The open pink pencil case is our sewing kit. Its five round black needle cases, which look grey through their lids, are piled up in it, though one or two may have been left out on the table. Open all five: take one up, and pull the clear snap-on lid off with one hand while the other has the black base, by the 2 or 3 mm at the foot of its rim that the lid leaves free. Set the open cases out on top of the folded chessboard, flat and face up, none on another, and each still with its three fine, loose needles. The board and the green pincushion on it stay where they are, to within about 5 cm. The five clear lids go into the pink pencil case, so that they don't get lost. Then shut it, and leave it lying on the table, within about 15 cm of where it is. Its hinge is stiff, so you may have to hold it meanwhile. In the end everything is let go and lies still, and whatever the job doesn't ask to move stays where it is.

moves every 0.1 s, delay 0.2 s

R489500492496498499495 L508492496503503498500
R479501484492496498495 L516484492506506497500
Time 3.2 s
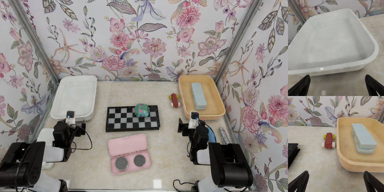C550 R563702381497525597600497504093 L405708380491537592599517503094

R456500468483493497487 L532466484513513493500
R442504456476491495489 L548449479520520489500
R435515446468491494492 L558439475524524486495
R440526443462493492500 L562435474525526485495
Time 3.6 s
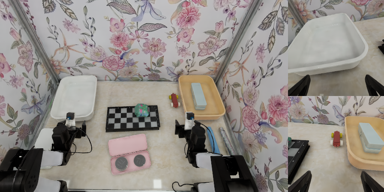C550 R545697372485534593598496518079 L413699374504526596599511493093

R445534440459495489500 L563434474525527485495
R449535437459496487500 L562434472525527485500
R451531436461496487500 L561436470525527484500
R452529438462497487500 L559435468525526484500
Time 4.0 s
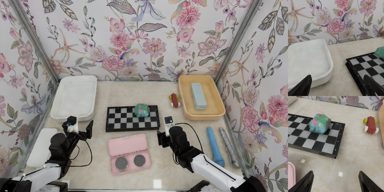C550 R519702355474564572593498536077 L433680366532499595595502468088

R456527443471500489500 L554436469524524485495
R457525447479502491500 L549435470525522485495
R472520460488505494500 L535444477521516487500
R482513474494506496500 L524450483518512489500
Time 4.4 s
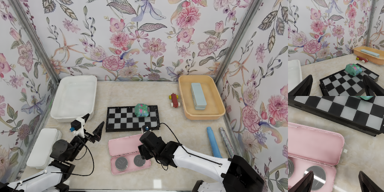C550 R500711336476585548589500545077 L451666357553477581583498445083

R494503491498507499500 L511460489514506492500
R499497500500507500500 L505467492511504494500
R500495503501505500500 L503478495507502496500
R500495503502503499500 L502483497505502497500
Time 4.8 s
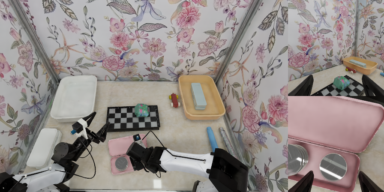C550 R497714331479587544591501542077 L455659354557467576580499440083

R500495503502502498500 L502484497505502497500
R500495502 L502484497505502497500
R500496502 L502486498504501497500
R502499501 L502492498502501499500
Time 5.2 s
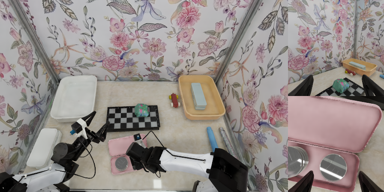C550 R497713332480587546592500540077 L455656354557464574579499439083

R502501500 L501497499
hold
L500502501
L500503502
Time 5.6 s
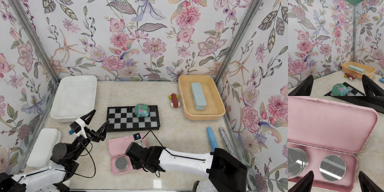C550 R497713332482587546592499539077 L456654353557461573579500438083

L500503502
L500503502
L500502501
hold
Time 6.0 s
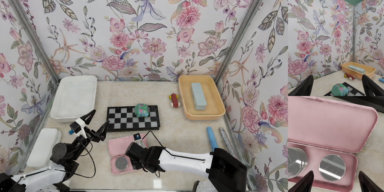C550 R497713332482587546592498539077 L456654353557462573578500438083

hold
hold
hold
R496509499
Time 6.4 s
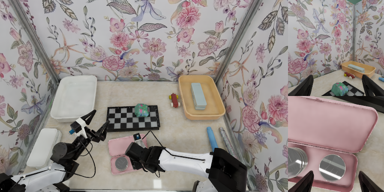C550 R497713332482587546592498539077 L456655353557463573578499438083

R493518497
R493526497
R496530498
R501526499
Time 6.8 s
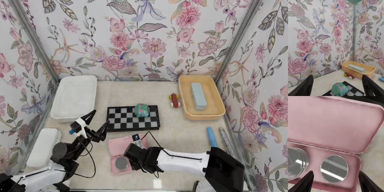C550 R495718331482587546592498540077 L456655353557463573578500438083

R501521500
R501512501
R501507501
R503505500
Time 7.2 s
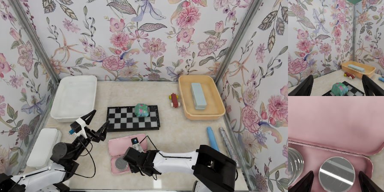C550 R494723331481587546592499540077 L456655353557463573578500438083

R505506499
R506506499
R506506498
R506505499
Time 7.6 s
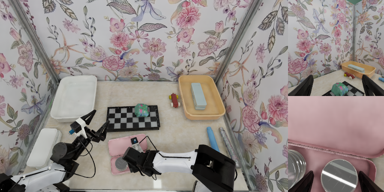C550 R494723331480586546592499540077 L456655353557463573578500438083

R503503499
R502501500
hold
hold
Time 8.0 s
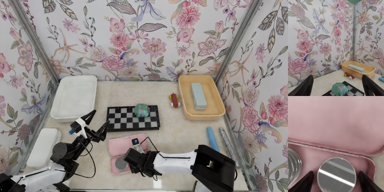C550 R495724331481587546592499539077 L456655353557463573578500438083

R500500500499500501471
R500500500499500501471
R500500500499500501485
R500500500499500500487
